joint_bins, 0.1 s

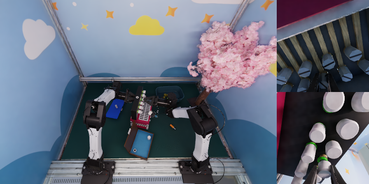R joints 23 114 58 58 -56 -114, 394 5 199, 22 98 2, -41 7 91, 24. L joints -10 123 95 -40 83 -94, 407 61 196, -13 -99 -11, 94 -16 32, 16. Camera -131 65 903, 65 -1 -76, -1 -100 1

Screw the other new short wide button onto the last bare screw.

129 129 129 128 129 128 0 128 128 128 128 128 128 23
